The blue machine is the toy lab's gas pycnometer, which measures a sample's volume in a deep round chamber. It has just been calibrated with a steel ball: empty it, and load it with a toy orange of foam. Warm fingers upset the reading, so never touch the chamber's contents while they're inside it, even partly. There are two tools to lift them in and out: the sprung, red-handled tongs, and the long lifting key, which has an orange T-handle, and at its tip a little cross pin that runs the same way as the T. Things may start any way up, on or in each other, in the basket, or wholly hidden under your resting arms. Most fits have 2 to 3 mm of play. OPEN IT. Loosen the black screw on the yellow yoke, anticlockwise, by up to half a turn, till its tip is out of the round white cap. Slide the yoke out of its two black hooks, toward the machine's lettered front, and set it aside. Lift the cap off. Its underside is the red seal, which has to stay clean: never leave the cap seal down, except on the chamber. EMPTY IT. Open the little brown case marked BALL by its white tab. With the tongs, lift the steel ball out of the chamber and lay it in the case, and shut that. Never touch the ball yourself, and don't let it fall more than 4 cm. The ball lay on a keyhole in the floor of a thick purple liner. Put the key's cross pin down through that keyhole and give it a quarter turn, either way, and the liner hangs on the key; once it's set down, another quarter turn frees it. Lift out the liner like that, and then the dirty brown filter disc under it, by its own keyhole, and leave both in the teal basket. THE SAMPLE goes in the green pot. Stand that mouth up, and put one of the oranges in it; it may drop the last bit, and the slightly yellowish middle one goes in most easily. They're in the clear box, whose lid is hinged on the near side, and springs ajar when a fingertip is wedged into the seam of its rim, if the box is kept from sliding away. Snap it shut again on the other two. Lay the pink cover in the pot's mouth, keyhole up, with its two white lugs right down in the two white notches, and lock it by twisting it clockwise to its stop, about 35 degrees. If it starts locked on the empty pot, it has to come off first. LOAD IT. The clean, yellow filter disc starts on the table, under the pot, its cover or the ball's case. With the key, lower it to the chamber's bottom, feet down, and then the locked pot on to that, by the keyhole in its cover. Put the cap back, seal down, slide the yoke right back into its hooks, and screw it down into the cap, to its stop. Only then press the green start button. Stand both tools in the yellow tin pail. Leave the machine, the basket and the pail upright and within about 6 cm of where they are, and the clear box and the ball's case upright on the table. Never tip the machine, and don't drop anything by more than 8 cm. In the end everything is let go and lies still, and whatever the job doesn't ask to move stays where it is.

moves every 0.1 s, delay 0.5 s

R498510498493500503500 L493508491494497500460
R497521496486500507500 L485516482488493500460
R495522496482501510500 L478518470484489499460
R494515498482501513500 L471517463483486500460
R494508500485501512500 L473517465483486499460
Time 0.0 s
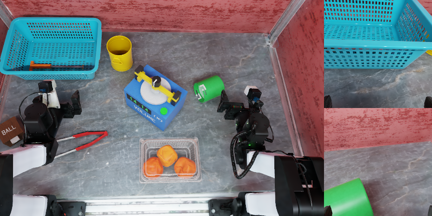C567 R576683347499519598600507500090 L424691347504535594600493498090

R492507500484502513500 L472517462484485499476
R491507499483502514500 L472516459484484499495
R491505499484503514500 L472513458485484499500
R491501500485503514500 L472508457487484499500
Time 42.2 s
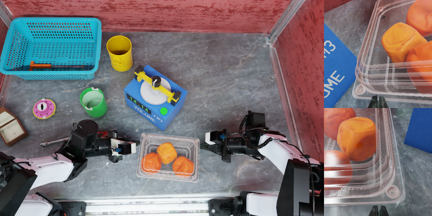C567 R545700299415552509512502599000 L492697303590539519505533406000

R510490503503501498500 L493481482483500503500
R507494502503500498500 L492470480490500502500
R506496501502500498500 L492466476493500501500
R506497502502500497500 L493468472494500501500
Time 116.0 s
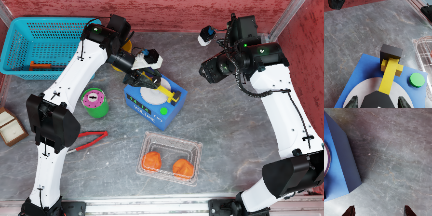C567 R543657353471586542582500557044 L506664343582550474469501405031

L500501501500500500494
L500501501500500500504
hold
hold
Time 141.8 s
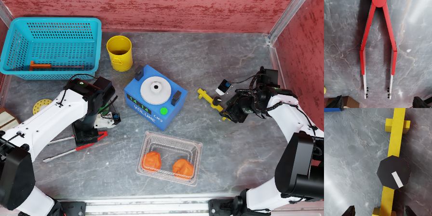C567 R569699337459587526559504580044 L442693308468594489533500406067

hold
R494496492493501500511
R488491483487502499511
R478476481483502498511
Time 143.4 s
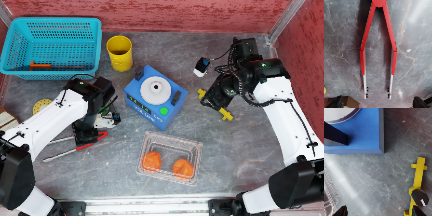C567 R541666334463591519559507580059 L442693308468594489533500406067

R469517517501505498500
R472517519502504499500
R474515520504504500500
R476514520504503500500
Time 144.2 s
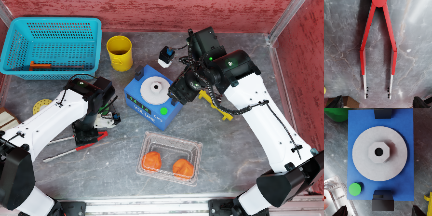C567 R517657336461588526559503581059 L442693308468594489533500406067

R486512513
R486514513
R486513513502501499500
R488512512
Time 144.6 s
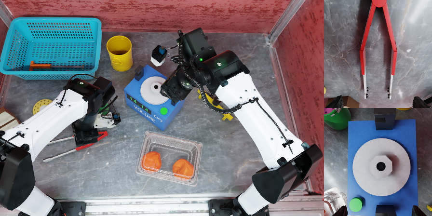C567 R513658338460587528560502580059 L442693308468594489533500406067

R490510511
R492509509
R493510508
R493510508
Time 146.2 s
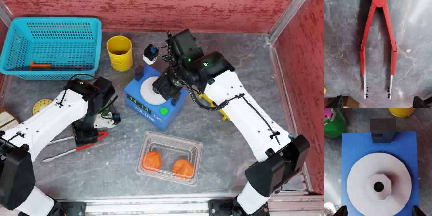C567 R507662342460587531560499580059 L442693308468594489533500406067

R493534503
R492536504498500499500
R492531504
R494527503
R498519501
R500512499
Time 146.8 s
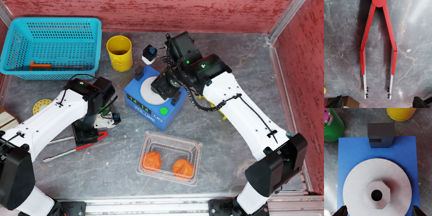C567 R506667344459585532560499580059 L442693308468594489533500406067

R501510499
R502510498497500498500
R502511497497500498500
R502511497497500498500
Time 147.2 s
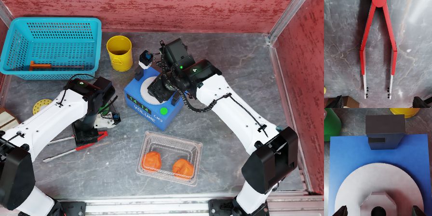C567 R503673345459586532560499580059 L442693308468594489533500406067

R502509496497500498500
R502507496
R502506497498500499494
R502504497498500499494
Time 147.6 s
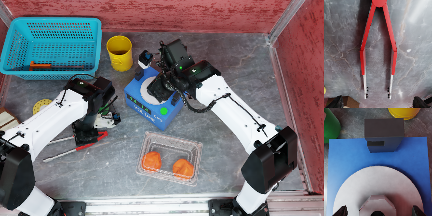C567 R503674345459585532560499580059 L442693308468594489533500406067

R501503498499500500488
R500500499500500500488
R500500500500500500488
R499498500501500501488
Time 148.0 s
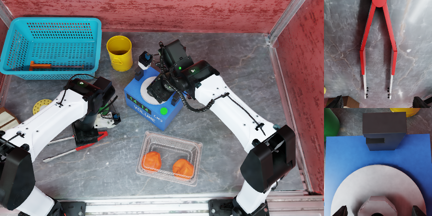C567 R503675345460586531560499580058 L442693308468594489533500406067

R499498500501500501488
R499498501501500500488
R499498501501500501488
R499498501501500500494
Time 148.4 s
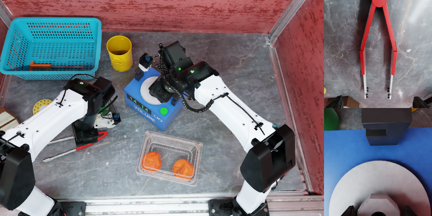C567 R504676344461587530560500580041 L442693308468594489533500406067

R499498501501500501494
R501494498499500500494
R502491496498500499504
R503481496
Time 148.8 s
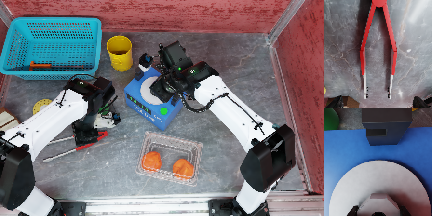C567 R504676344461587530561500580036 L442693308468594489533500406067

R502471496
R500467499500500500500
R498468503502500502500
R498479503
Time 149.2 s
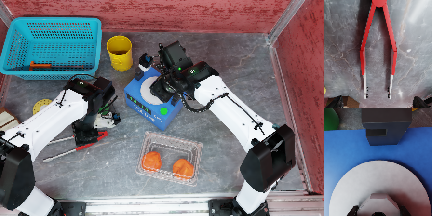C567 R504676344461587530561500580036 L442693308468594489533500406067

R498488503
R499492502
R498491504
R497489504
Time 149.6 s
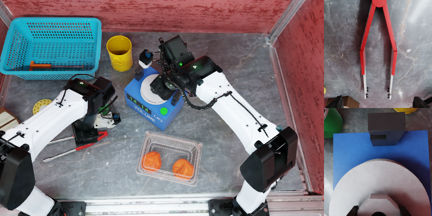C567 R504669344461587530561500579036 L442693308468594489533500406067

R497489504
R497490504
R498493503
R499497502
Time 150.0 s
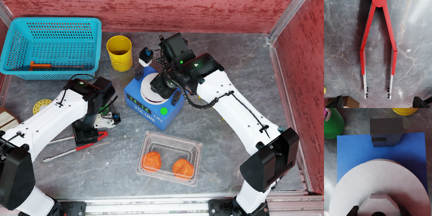C567 R504668343461588529561501579036 L442693308468594489533500406067

hold
hold
hold
hold
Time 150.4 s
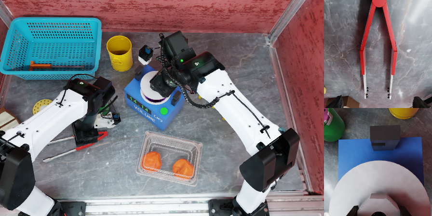C567 R504666344460587530561500579036 L442693308468594489533500406067

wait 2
R505493495498500499490 L501506503501501499500
R511488490497500498490 L502512506502501499500
R515476486497501499490 L500521506503501499500
R518468482 L499528506
R519464482 L498528505
R522457480502501502490 L497528505
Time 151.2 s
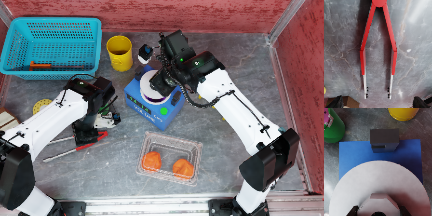C567 R504666344460587530561500579036 L442693308468594489533500406067

R524453477504501504490 L495530504
R524453477505501504490 L494530502500501500500
R527454476507501505490 L494525500498501501500
R529459474507501505490 L495520500
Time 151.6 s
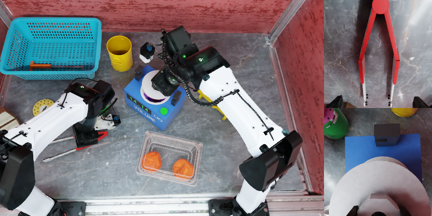C567 R506660342462588527561502579036 L441699308469594490533501406067

R528467475506501504490 L495516499498501501500
R532482470505501503490 L496512499
R533496468504501503490 L498509500
R528504473503501502490 L499507500
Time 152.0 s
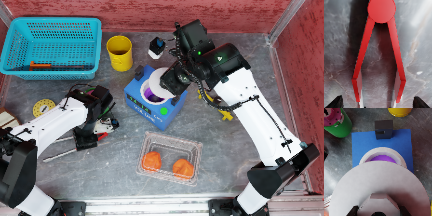C567 R512648337459586531563502578036 L439706307469594490534501406067

R520505482504500502490 L499507500
R513505489506499503490 L499507499
R508507494505499502490 L499507499
R505502497504499502490 L499506499
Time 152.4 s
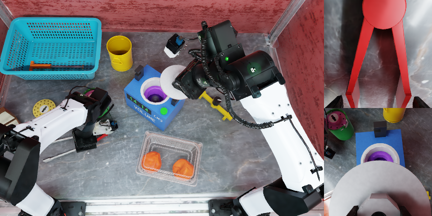C567 R522641329457583536565501576036 L438708307469594490534501406067

R501495501505498502490 L499503500
R501495501505498502490
R502496500504498501490 L500500500500501500474
R502496499504499501490 L500500500500500500474
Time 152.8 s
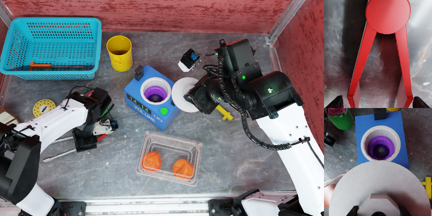C567 R528645323457583536567502574036 L438709307468594489534500406067

R502497499503499501490 L500500499500500500485
R501497499
hold
hold
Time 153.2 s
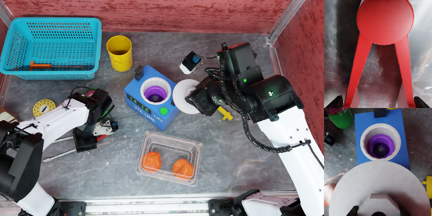C567 R528644324456582537566502575036 L438710307468594489533500406056

L498493496498500501500
L496486492497500502500
L496479493497500502500
L497473495
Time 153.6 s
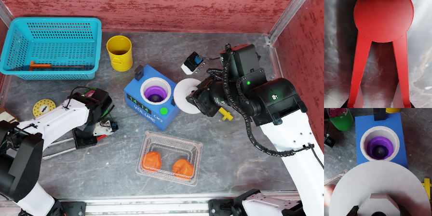C567 R528643323454580539566500576036 L438710307468594489533500406043

L500470499
L501471502
L500474500
L499480500
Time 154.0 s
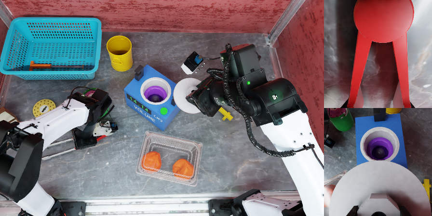C567 R528643324454580539565500576036 L437709305466593486533498406043

L501482502
L502482504503500499500
L503481507504500498500
L503481507504500498500
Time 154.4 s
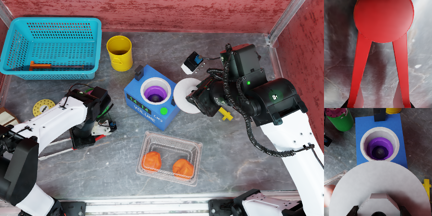C567 R528643324454580539565500576036 L437704305466593485533497406043

L503482506504500498500
L503485505503500498500
L502487503503500499500
L501487503
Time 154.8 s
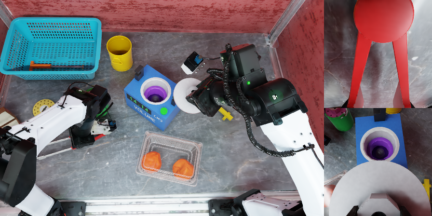C567 R528643324454580539565500576036 L437702305466593485533497406043

L501488503
L501488503
L502489503
L501493501
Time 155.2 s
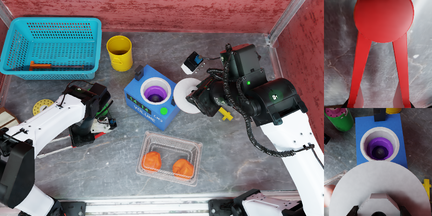C567 R528643324454580539565500576036 L437701306467593487533498406043

L500498500
hold
hold
hold
L503494498502498498500
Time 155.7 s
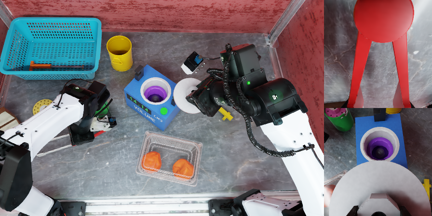C567 R528643324454580539565500576036 L438698307468594489533500406043

L506487495505496497500
L512473494511493493500
L517463493516491490500
L523457497518490486500
L527456502518490485500
L531459509518490483500
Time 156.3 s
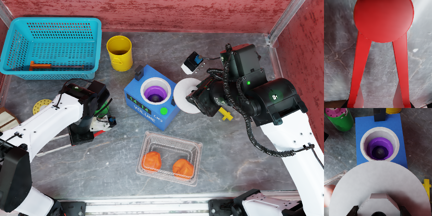C567 R528643324454580539565500576036 L438696307468594490534501406043

L534461512517490482500
L536463516517491481500
L538463520517491479500
L541463524518492478500
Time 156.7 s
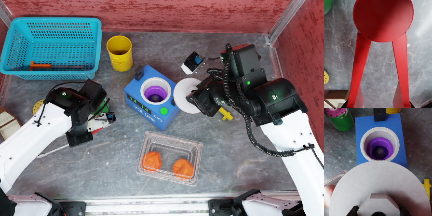C567 R528643323454580539565500576036 L442683306478597507541516410043

L544462527519492477500
L547460530520493475500
L549458532520494473500
L549456533520494472500
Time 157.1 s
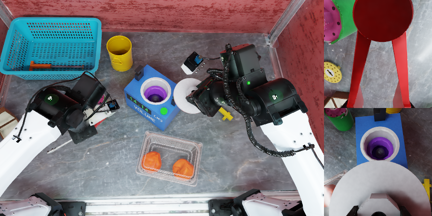C567 R528643323454580539565500576036 L451670309491597523550525417043

L551453534520495471500
L553451534520496470500
L553450534520497469500
L554451535519498469500
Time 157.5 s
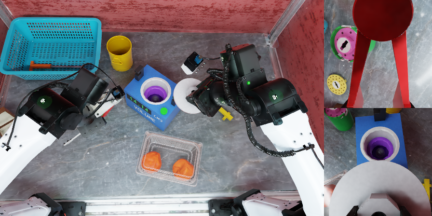C567 R528643323454580539565500576036 L462659316507591540561528426043

L555450535519499469500
L556451536519500468500
L557453537519501468500
L556459536518502468500
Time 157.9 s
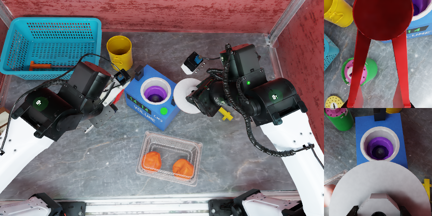C567 R528643323454580539565500576036 L471650322522582553569525432043

L556463535517503469500
L556471534516504470500
L556477533516505470500
L549492528513505475500
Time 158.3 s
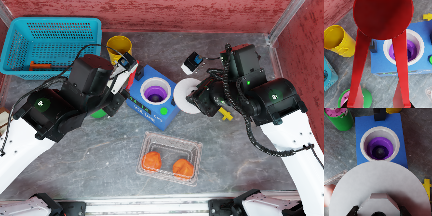C567 R528643323454580539565500576036 L482641330537567565576518437043

L541501522511505479500
L529508514508504485500
L521510508507504488500
L517508505506503491500
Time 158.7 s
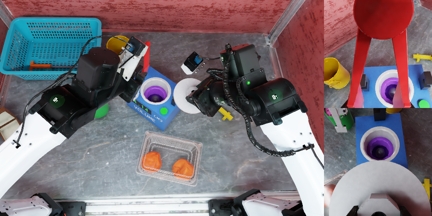C567 R528643323454580539565500576036 L495636339550549571579509439043

L515506504506503492500
L515504504506503492500
L514504504506503492500
L514504504505503493500
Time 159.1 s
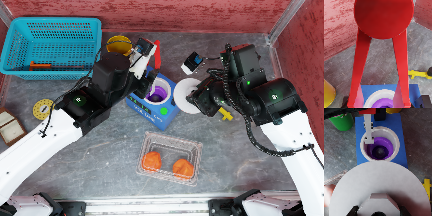C567 R528643323454580539565500576036 L501643343555542572579503438043

L513506503504503494500
L512508502503503495500
L512510502502503496500
L511510502502503496500
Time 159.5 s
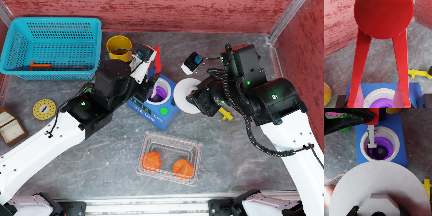C567 R528643323454580539565500576036 L501647344556539573579502438043

L511507502503503496500
L511502502504503495500
L511498502504502495500
L511497503504502495500
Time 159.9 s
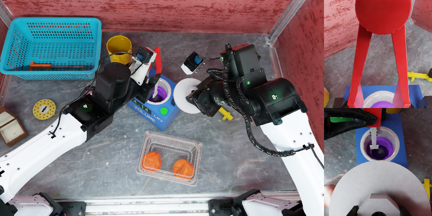C567 R528643323454580539565500576036 L502650344557539572578502438043

L511496503504502495500
L511496502504503495500
L510496502504502495500
L507493502504502495500
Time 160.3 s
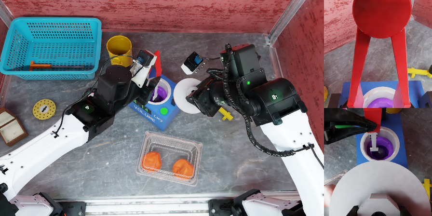C567 R528643323454580539565500576036 L502652344557540572578502438043

L506490502504501496500
L503490502503501497500
L502493501
L501497501
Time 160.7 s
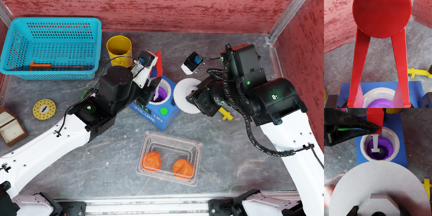C567 R528643323454580539565500576036 L503654344558539572578501437043

hold
hold
hold
L500499500500499499500
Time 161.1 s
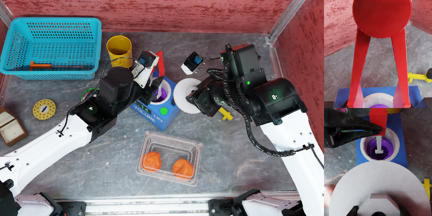C567 R528643323454580539565500576036 L505652344560535572577501436043

hold
L501503500501499498500
L501506500
L501513499
L500520499
L500523499
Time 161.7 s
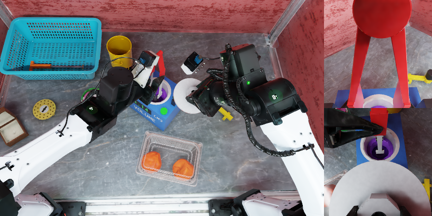C567 R528643323454580539565500576036 L505651344560534572577500436043

L499522500
L499521500
L499520500
L499520500
